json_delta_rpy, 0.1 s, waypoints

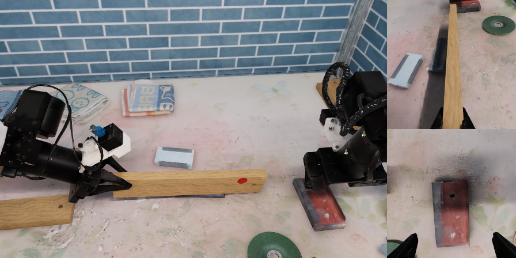R 268 -284 83, 32 0 -95, 8 -100 3, 87. L 270 107 84, 14 -82 -55, -99 -11 -9, 18. Camera -124 1 561, 75 -4 -66, -3 -100 3

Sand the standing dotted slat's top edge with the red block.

{"right": {"position": {"x": 2.0, "y": 3.9, "z": -2.5}, "rotation": {"roll": 1.4, "pitch": -1.2, "yaw": 0.5}, "grip": 0.94}, "left": {"position": {"x": -29.0, "y": -6.5, "z": -0.9}, "rotation": {"roll": -5.1, "pitch": 4.1, "yaw": -5.0}, "grip": 0.00}}
